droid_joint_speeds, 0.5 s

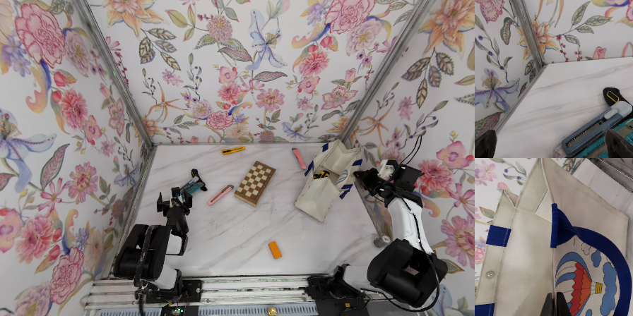R joints -35 80 63 -24 -36 30, 372 -432 223, 84 14 -53, -34 -62 -71, 5. L joints -5 91 10 74 -26 12, 351 348 121, 93 35 -10, 32 -92 -24, 96. Camera -89 79 899, 63 -2 -77, -2 -100 1

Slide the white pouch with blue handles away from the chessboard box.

[0.01, 0.48, 0.50, -0.08, -0.07, -0.10, 1.00, 0.00, 0.00, 0.00, 0.00, 0.00, 0.00, 0.00]
